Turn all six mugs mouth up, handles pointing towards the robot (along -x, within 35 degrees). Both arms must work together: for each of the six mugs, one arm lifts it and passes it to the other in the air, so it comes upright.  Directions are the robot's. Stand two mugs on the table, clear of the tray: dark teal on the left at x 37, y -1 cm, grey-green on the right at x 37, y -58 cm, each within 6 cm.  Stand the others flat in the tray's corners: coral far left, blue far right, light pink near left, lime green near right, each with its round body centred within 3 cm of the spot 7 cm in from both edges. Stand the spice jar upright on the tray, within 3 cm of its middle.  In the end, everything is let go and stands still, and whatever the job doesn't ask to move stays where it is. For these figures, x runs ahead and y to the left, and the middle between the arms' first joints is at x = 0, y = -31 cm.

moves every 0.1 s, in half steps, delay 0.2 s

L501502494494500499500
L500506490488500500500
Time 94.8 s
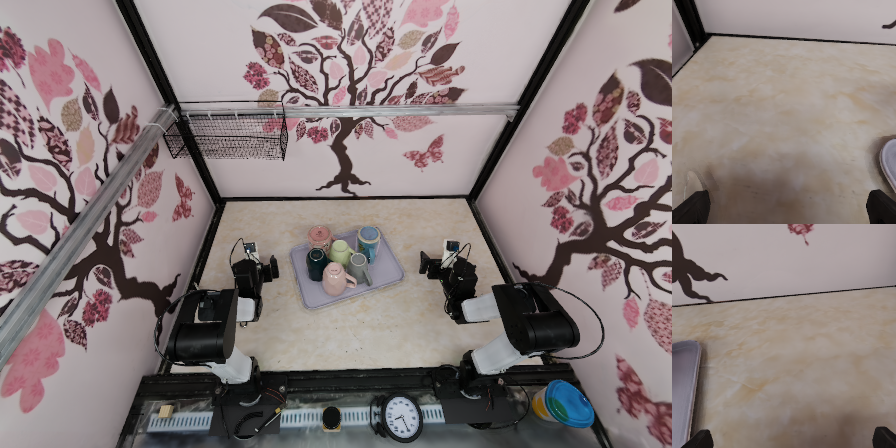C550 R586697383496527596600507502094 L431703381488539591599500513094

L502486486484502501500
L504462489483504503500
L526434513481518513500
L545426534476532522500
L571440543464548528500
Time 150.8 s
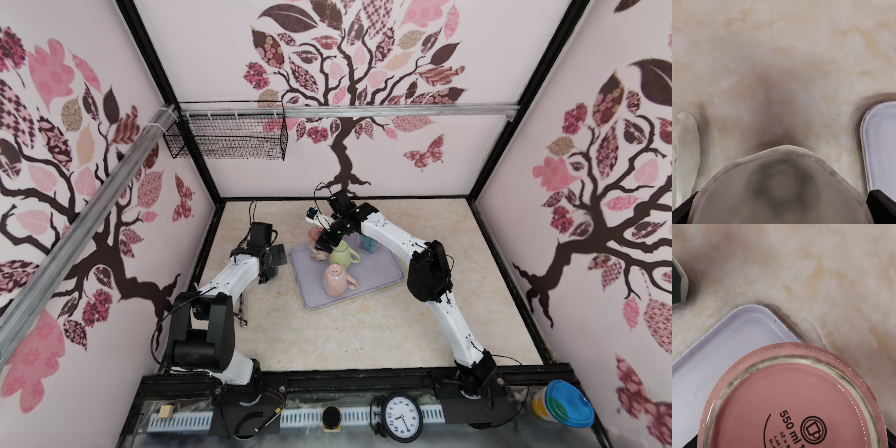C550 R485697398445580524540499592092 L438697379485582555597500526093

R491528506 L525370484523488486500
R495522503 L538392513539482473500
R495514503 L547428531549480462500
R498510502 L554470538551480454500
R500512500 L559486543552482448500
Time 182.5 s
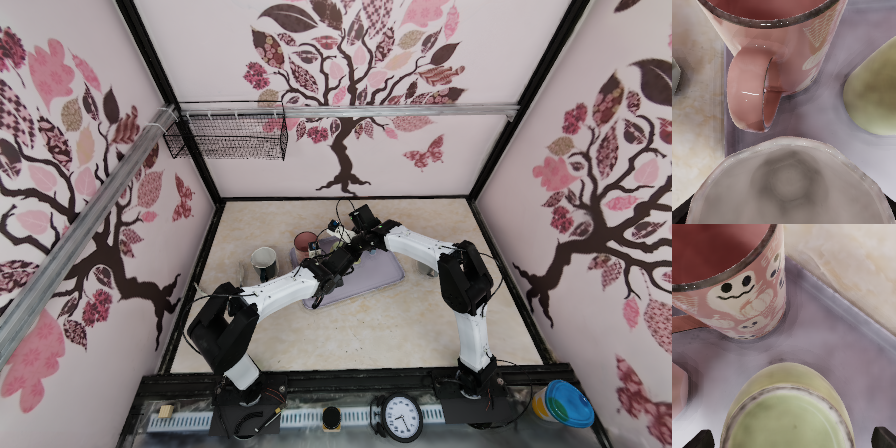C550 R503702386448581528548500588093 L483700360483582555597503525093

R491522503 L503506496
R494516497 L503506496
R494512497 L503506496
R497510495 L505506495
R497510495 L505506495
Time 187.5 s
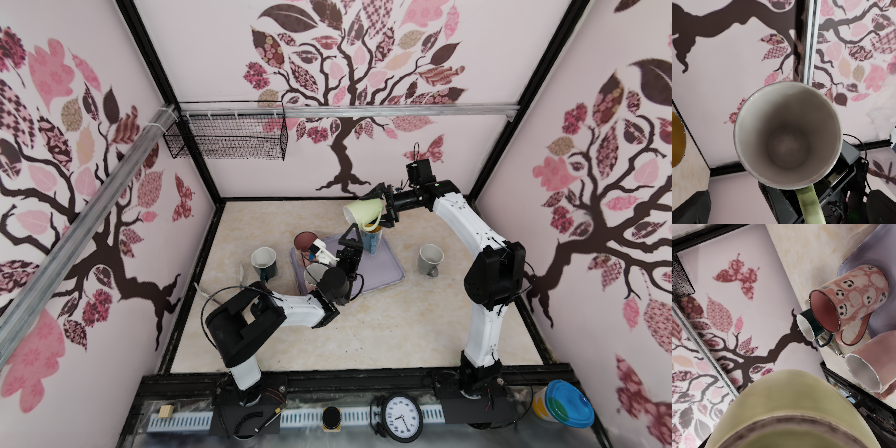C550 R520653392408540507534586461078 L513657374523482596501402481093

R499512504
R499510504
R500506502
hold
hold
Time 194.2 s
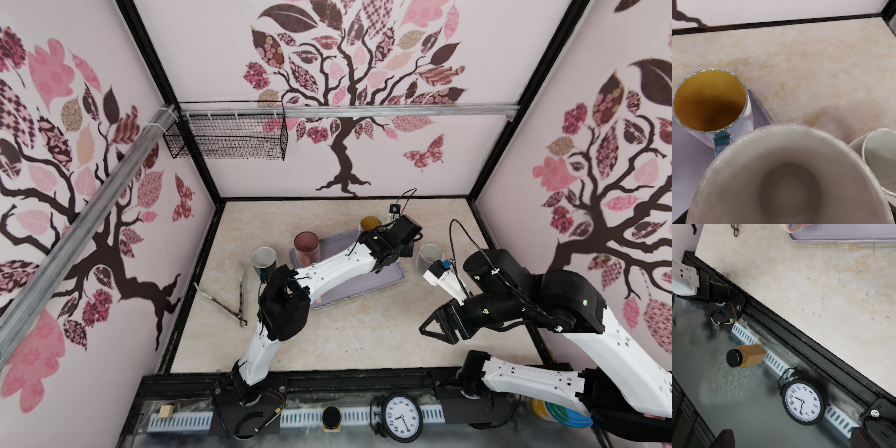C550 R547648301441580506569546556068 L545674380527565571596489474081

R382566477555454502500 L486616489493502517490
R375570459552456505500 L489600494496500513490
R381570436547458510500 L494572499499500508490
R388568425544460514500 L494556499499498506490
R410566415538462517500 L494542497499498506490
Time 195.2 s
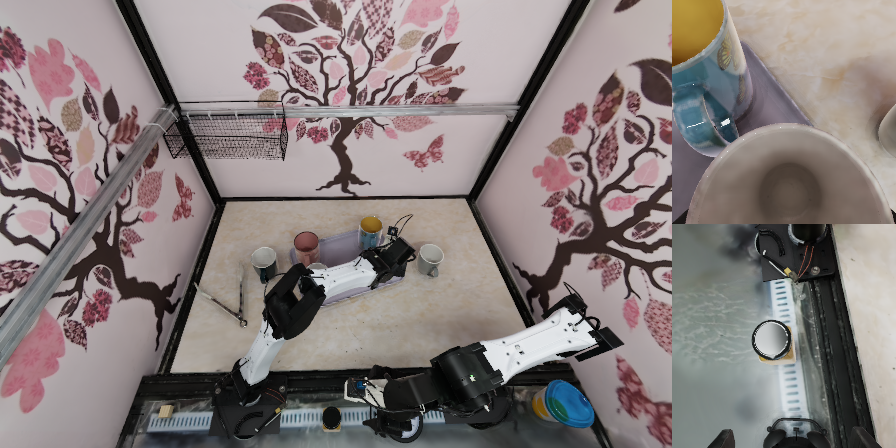C550 R513678268438579498505507600068 L543697378523570568595497470081

R490530510512506502500 L484526497496496511490
R497524516510508502500 L484524497496496511490
R499520516508506499500 L484524497496496511490
R503520517508506499500 L484522497496496509490
R505522515509506497500 L484518497496496509490
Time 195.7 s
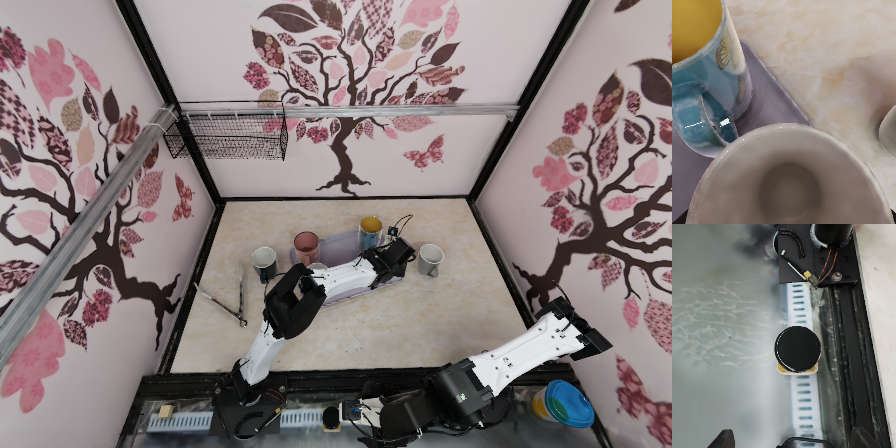C550 R511683263436577497500503600068 L543698378523570568595497470081

R505522517509508497500 L486512498499498508490
R505518515507506497500 L488506498499498506490
R503510509504506499500 L492502501
R501506504 L494500501
L496500499
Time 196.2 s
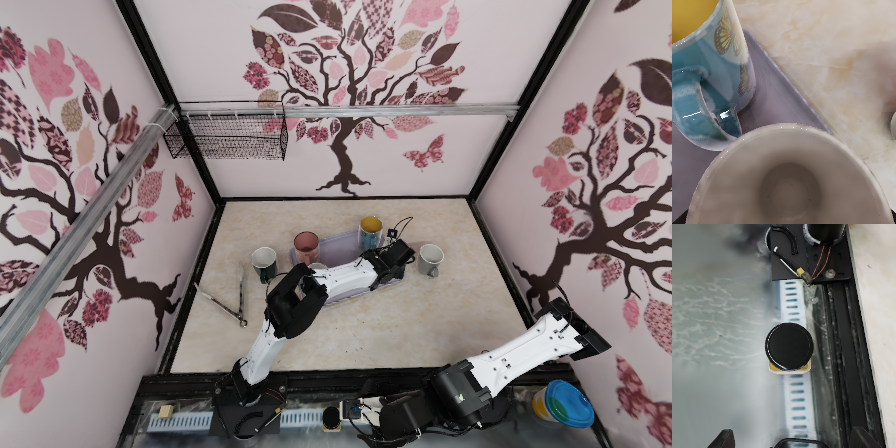C550 R511685265436577501501500600068 L542700378521572566596500470081

hold
hold
hold
hold
R487502494497498504500 L498510500500500502490
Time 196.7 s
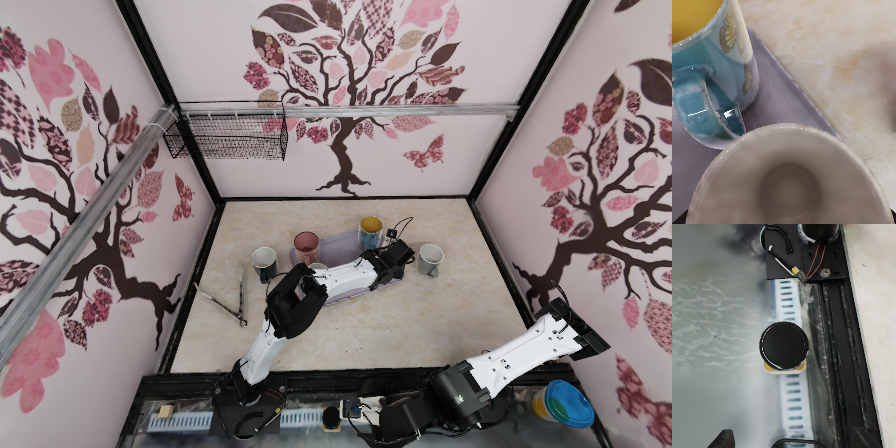C550 R511685266436577503503499600068 L541701378520572567596501471081

R474506489496498509500 L498520500497500504490
R458532486496498509500 L500518500499500504514
R446554486497496508500 L500516500499500504513
R441568491497496506500 L500510500500500502511
R438568495497496504500 L500512498
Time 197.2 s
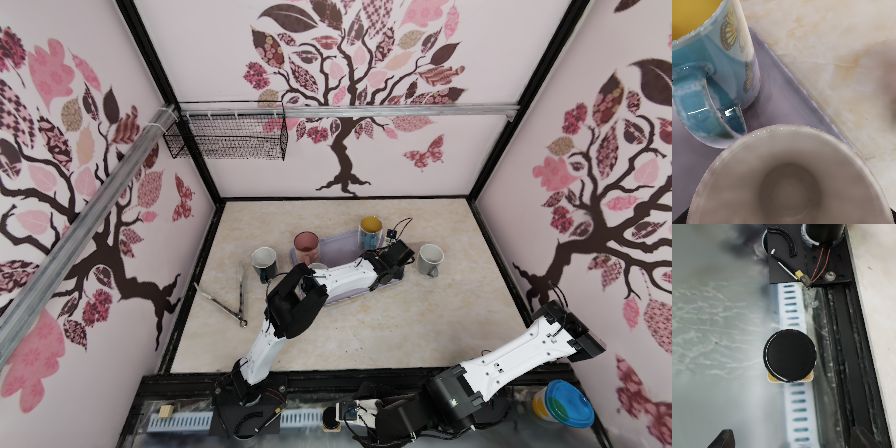C550 R508689264435576502503500600068 L541701378519572567596501472087

R439554499497496506500 L501492486496502501500
R439544501497496508500 L504470476496504499500
R451536499497494506500 L495448462496502501500
R461532501497494504500 L486426451493502503500
R474522499500494502500 L472386452496498499500
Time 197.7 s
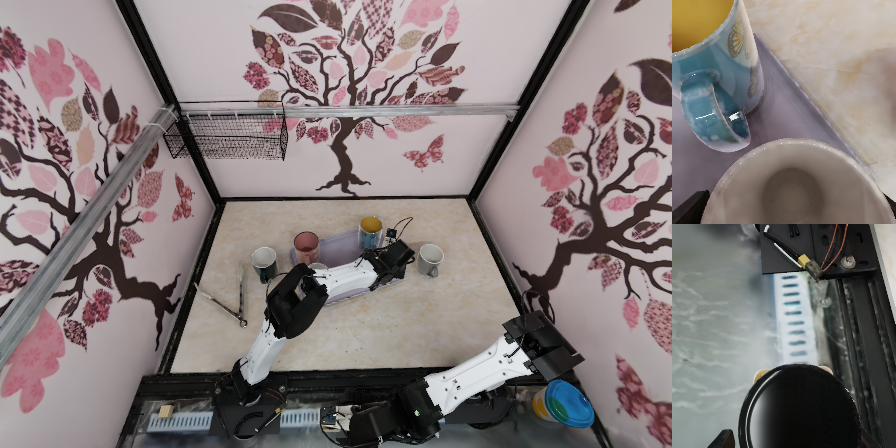C550 R499705264437578503504499600068 L541700378518571568596502472093

R482514499 L458362462499494496500
R488506498 L412388504498480498500
R492500501 L373426542496470501500
R496500501 L342466567491462504500
L325488578491456506500
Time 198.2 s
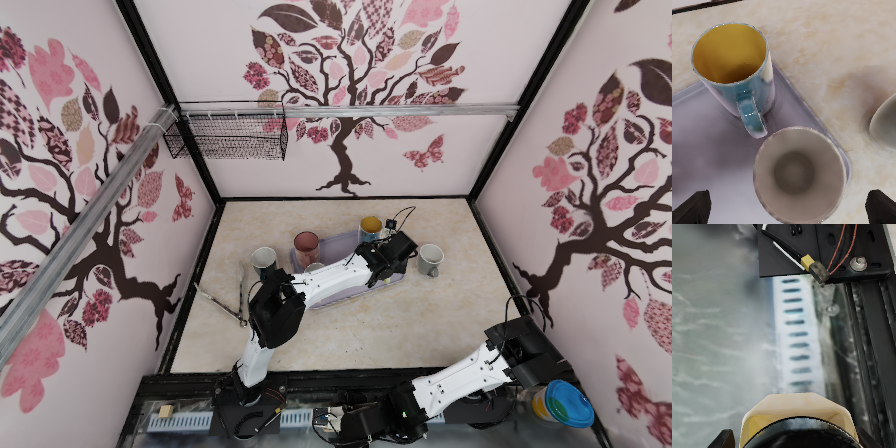C550 R495709264436577503503499600068 L535680373518569570597500475093

R500502500498496498460 L326496564491458504500
R502500498498496498460 L333496547491462503500
R502500498498496498475 L335496537492462501500
R502500498500498498483 L334494533494462501500
R510494502501498494483 L331500524492460501500
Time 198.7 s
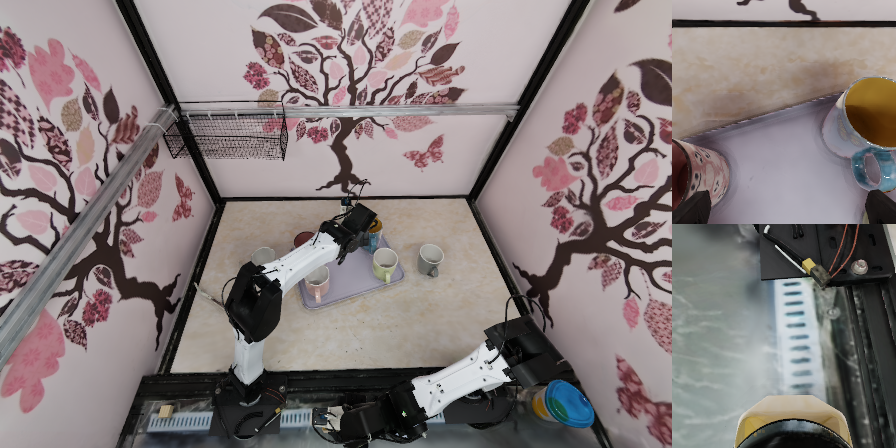C550 R495709264436577502503499600043 L503676391496569572600501505093

R518490503502498488483 L330504516492460501500
R521464506502498486490 L330506506492460499500
R527438507505498485490 L330508498494460499500
R508398534502510490490 L330508488494460499500
R481362560500520502490 L332506484496460497500
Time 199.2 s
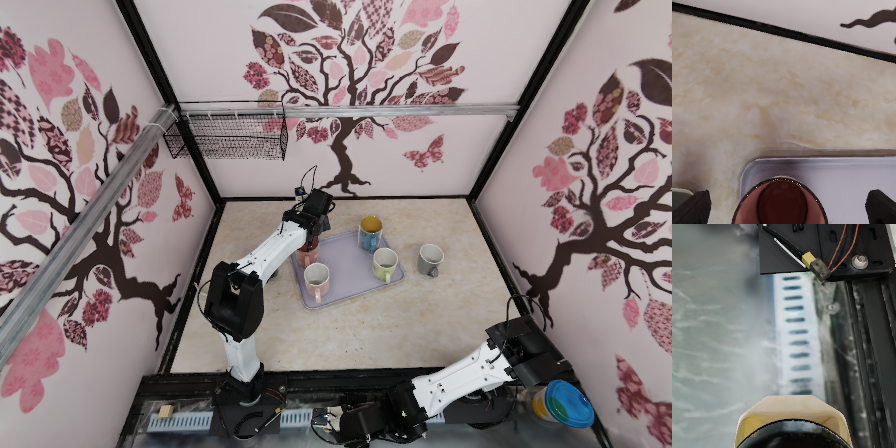C550 R497708265440580503502498600043 L468675399475570567594501534093

R462346599498534510490 L338506477496460497500
R463350625500544512490 L345506470499462496500
R482370645501550508490 L370508464499468496500
R493382653501552506490 L393508464499472496500
R502390659501554506490 L432504471499482496500
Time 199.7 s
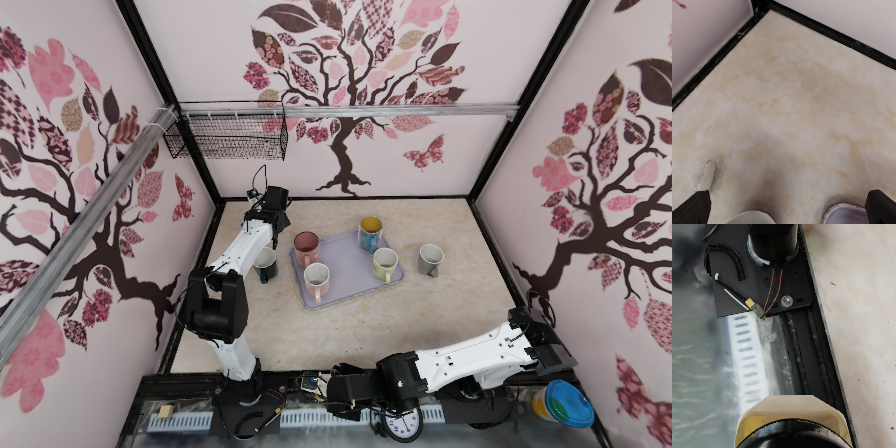C550 R492691278443581511516497599043 L437676397458570558582502557093

R505396662503554507490 L455502478499488496500
R509410664503556507490 L479502482497494495500
R513424665503556505490 L491502484
R521440668503556505490 L499502486
R522444671505556505490 L499502486
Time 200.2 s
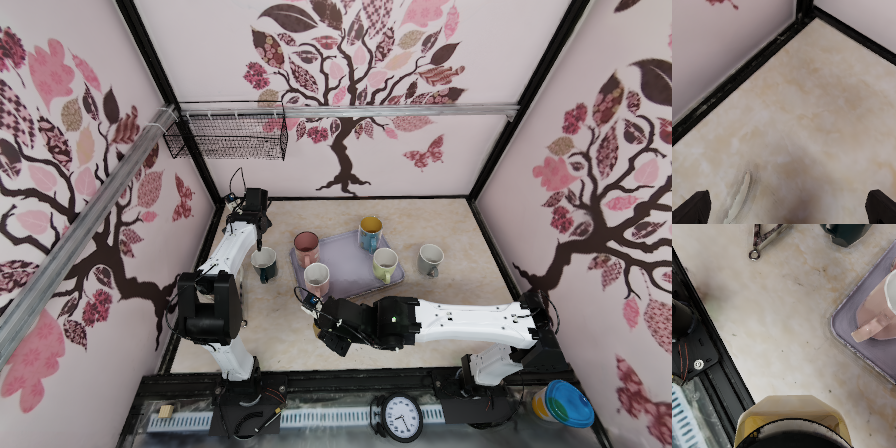C550 R491673310448580531549499587043 L421677394451570551573501568093

R526454673505556507490 L499502486
R528460674507554507490 L501502486
R534474673506552509490 L501504486
R536484673508552510490 L500506488
R539498670510550510490 L501508492
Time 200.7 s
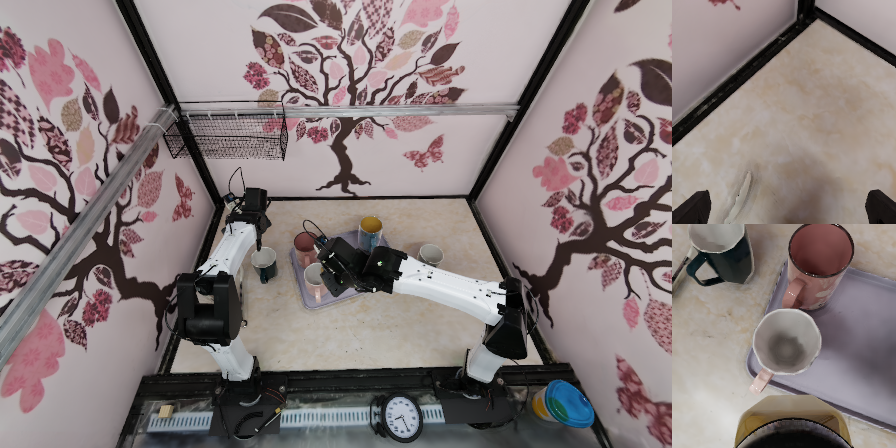C550 R496669349465580548579498561043 L421676393451570551573501569093

R536504671514548513490 L503510496
R527528645516538515490 L504506499
R516546623519530518490 L504504501
R505560574518518515490
R500574536513512508490
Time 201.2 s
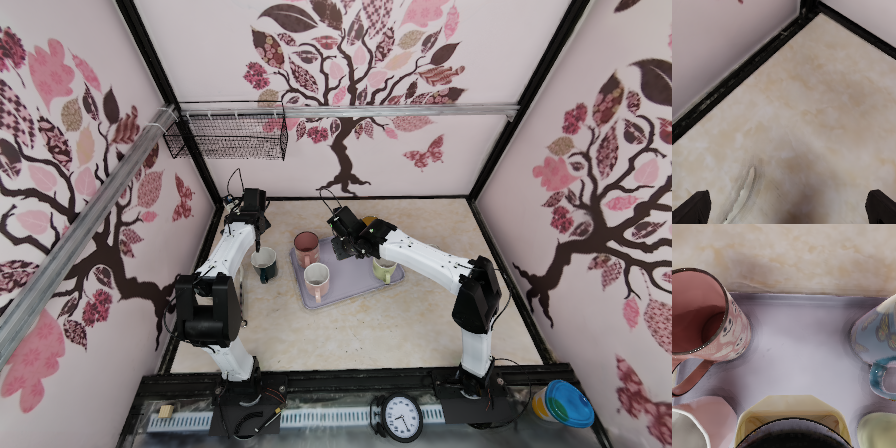C550 R506680380481581556593498535043 L421677392452572550573501569093

R493556515509506506490
R490530512509504506490
R487494516513504508490
R485474518512504510490
R485470518513504508490
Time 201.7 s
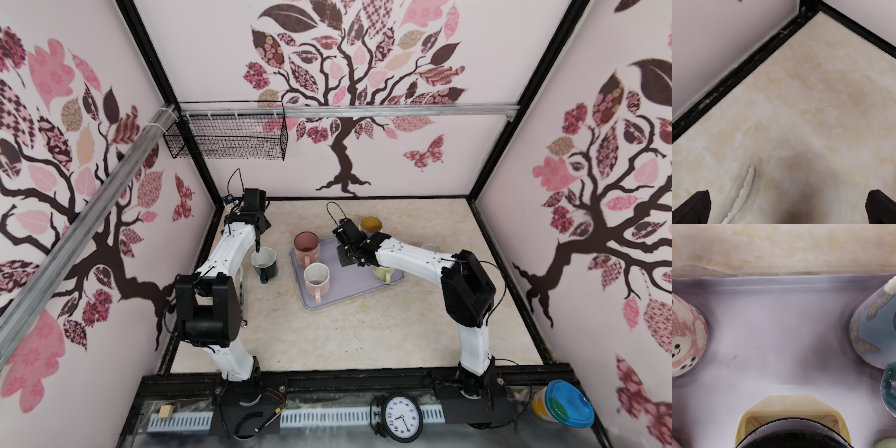C550 R510698383485582556595496531043 L421677392452572550573501569093

R487472514511504508490
R489472514511504508490
R490474512511504506490
R492476511509504506490
R493478507508504503490
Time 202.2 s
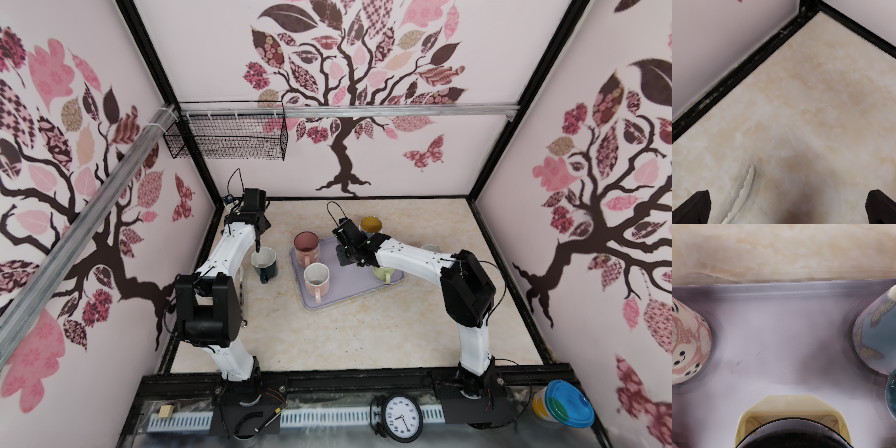C550 R509697384484580557595498531043 L421677392452572550573501569093

R495482505506502503490
R497484504
R497486506
R497486504
R498488502
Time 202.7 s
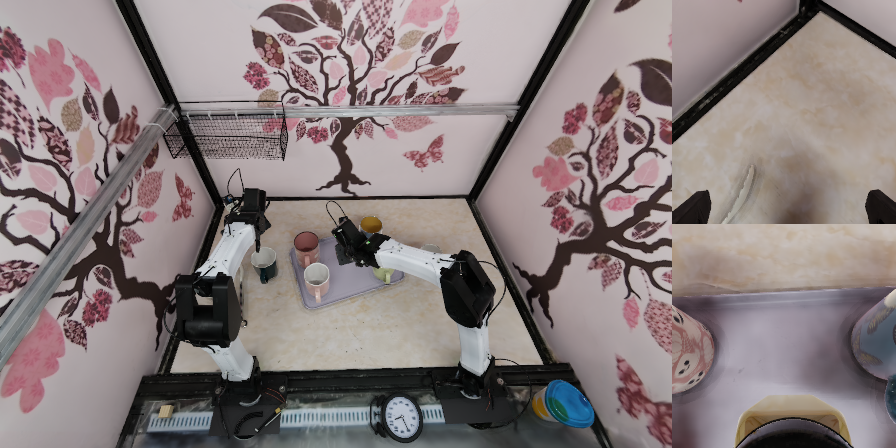C550 R508696385484578560596498529043 L421677392452572550573501569093

R498488502
R498488502
R498490502
R500490502
R500494500
R500496498
R500496498
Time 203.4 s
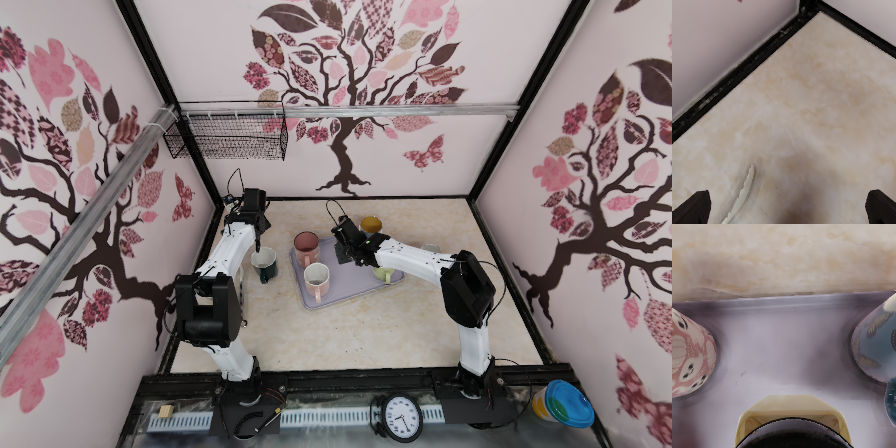C550 R508695386483578561596498529043 L421677392452572550573501569093

R500496498
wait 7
R495512505502500502490
R490520510505500507490
R492548509503500505490
R498582502
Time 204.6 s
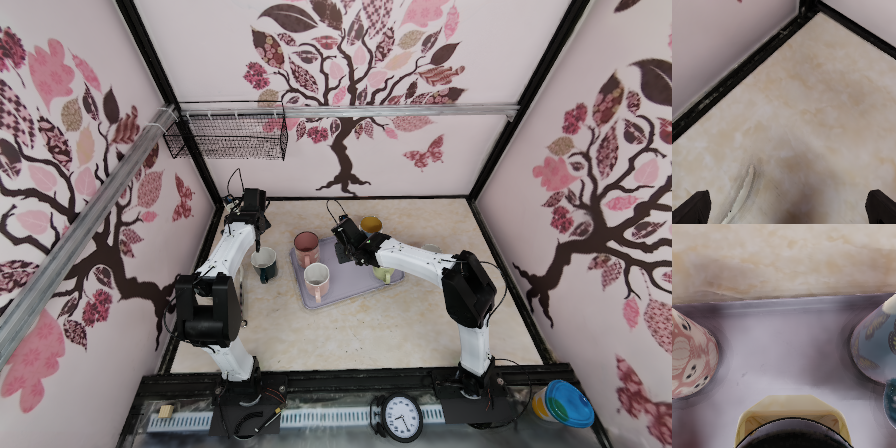C550 R508694386482577561596499529043 L421677392452572550573501569093

R505600495494500497490
R507604493493500495490
R505590497493500495490
R505584495493500493490
R505572495493500493490
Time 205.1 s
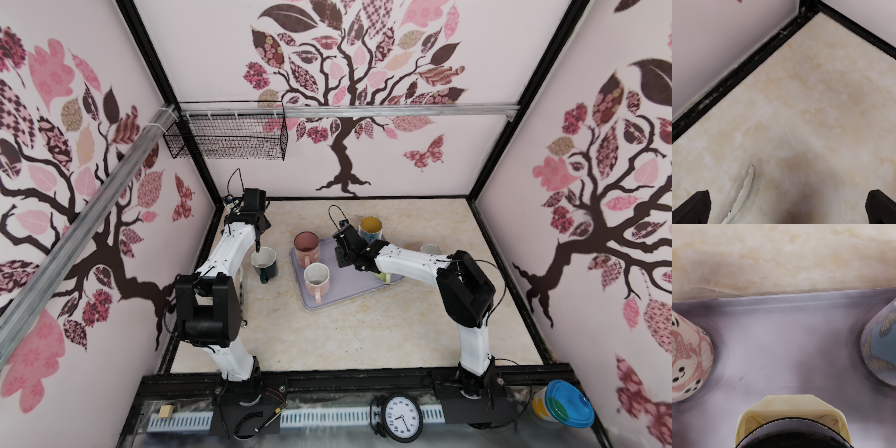C550 R507700386481575563596500529043 L421677392452572550573501569093

R505564495493500493490
R507560495493500493490
R507560493491500492490
R509560494491500492523
R510560492491500492523
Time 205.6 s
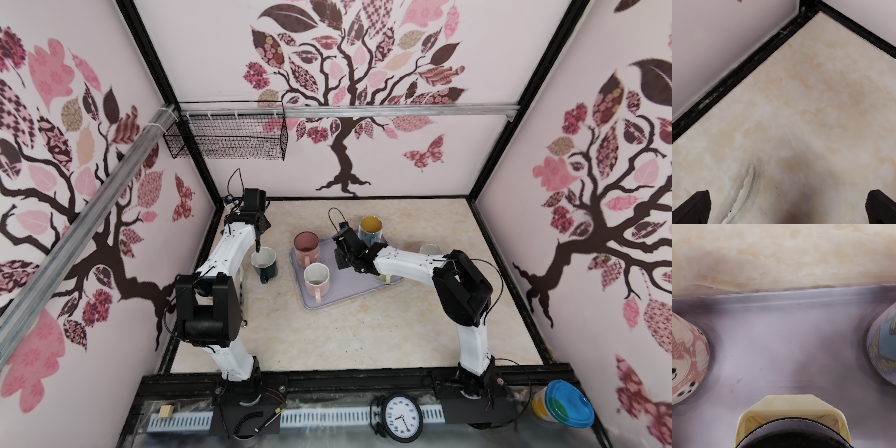C550 R507703386480575563596501529043 L421677392452572550573501569093

R510556492491500492518
R512550488490500490500
R512536490491500492500
R510518492495500495500
R507492483
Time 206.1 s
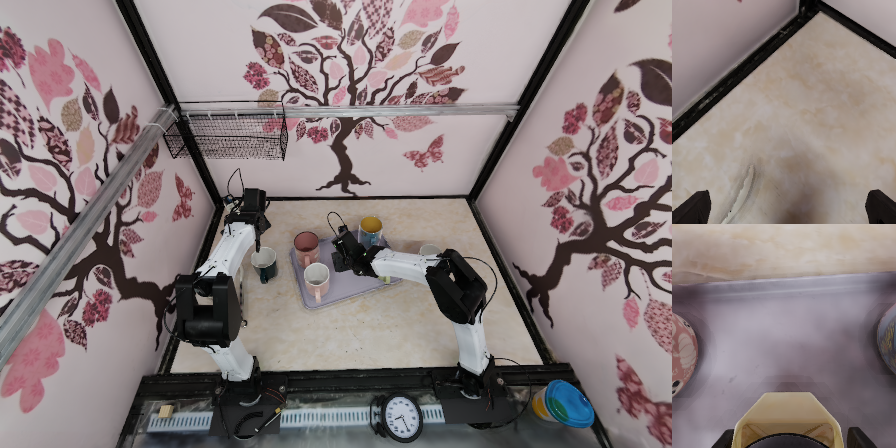C550 R507709386482576562596499529065 L421677392452572550573501569093

R504474476496498497500
R511446461494498497500
R517416450497500495500
R518372444
R518346444504500503500
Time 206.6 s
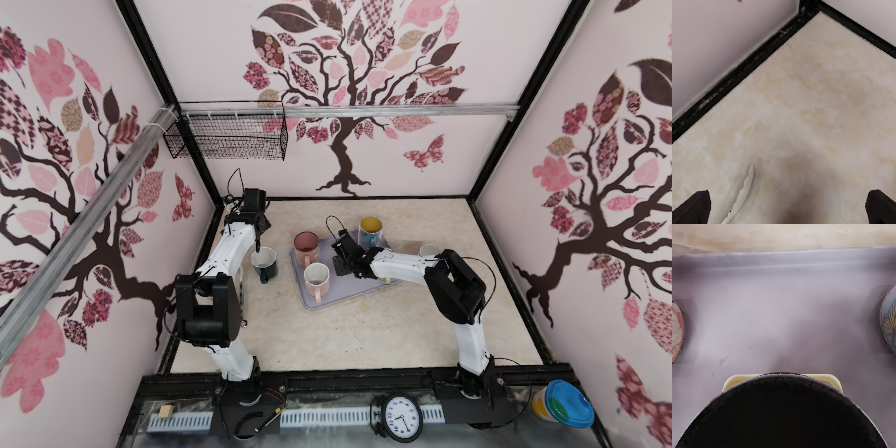C550 R509710383485580559596497529065 L421677392452572550573501569093

R520358455
R520376469503504505500
R516408479504504503500
R509430483504502503500
R504448489
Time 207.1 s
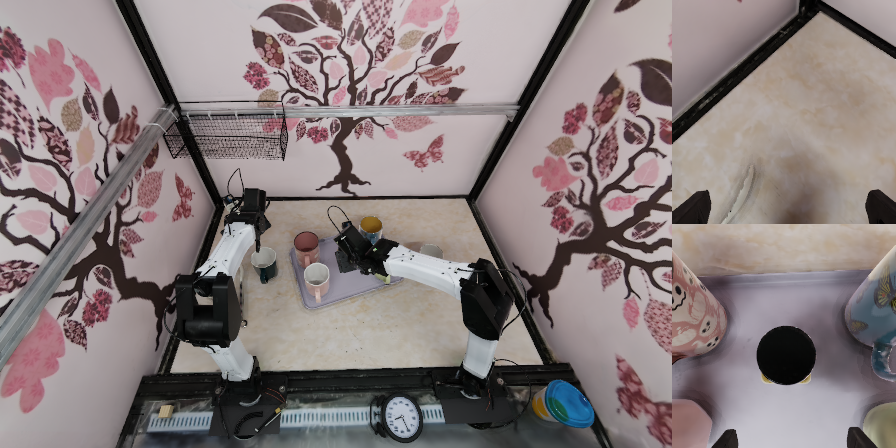C550 R511689375483579559596498529065 L421677392452572550573501569093

R501452492505500505500
R500450498507500505500
R498448500507500507500
R498448500507500507500
R496448499509500508500
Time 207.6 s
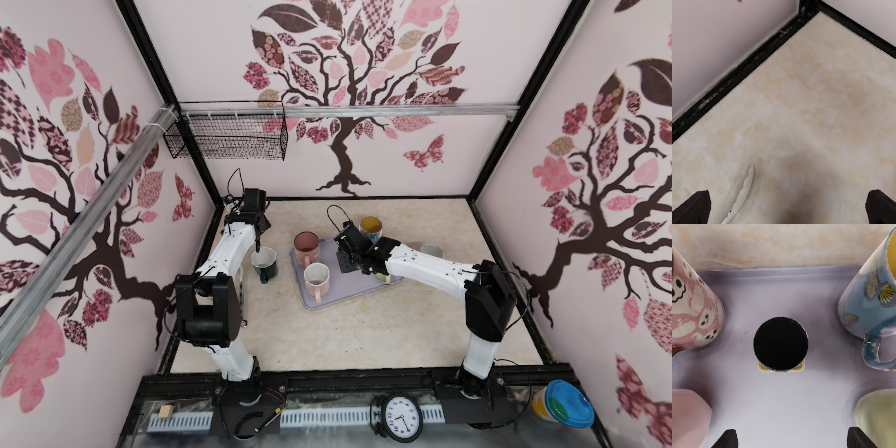C550 R512688373485580558596496529065 L421677392452572550573501569093

R496452501509500508500
R498470502505500505500
R500490502
R502508500
R502512500
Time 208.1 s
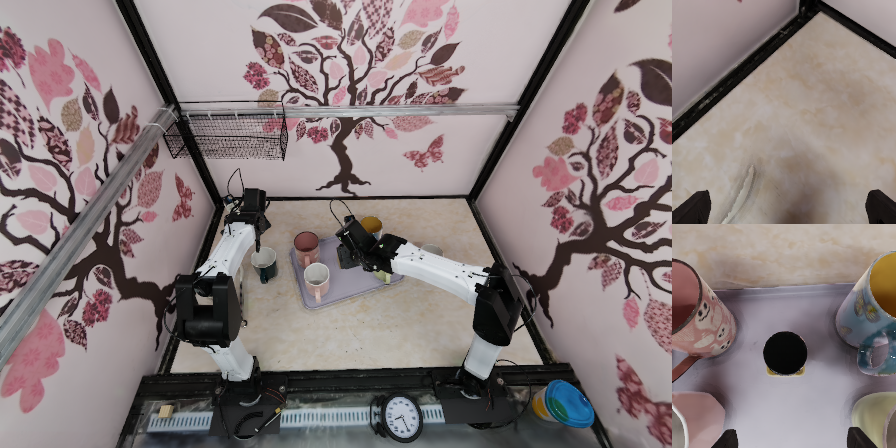C550 R511681373482577561596499529065 L421677392452572550573501569093

R502510500
R500510500
R500510500
R500510502
R500508502
R500508500
R500508500
R500508502
R500508502
R500508500
R500504500
hold
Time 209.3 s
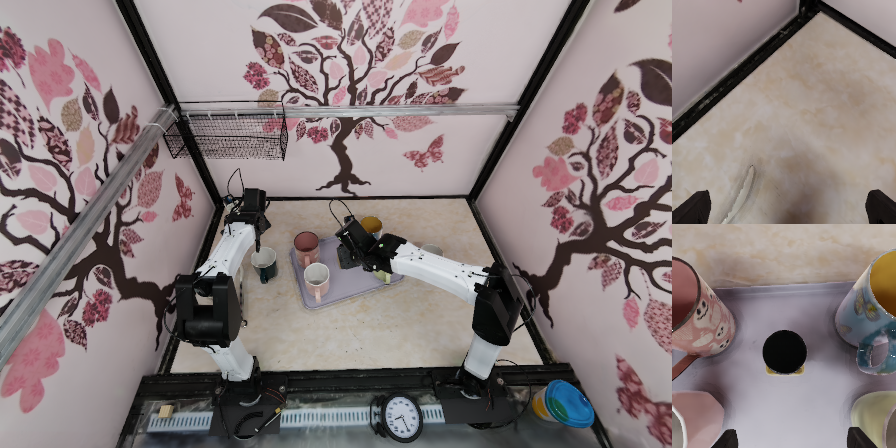C550 R511681373483577561596499529065 L421677392452572550573501569093

hold
hold
hold
hold
hold
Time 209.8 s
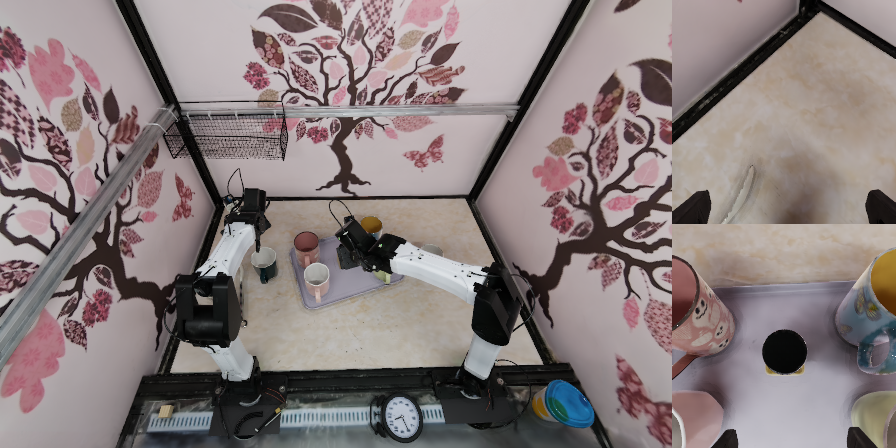C550 R511682373483578561596498529065 L421677392452572550573501569093

done
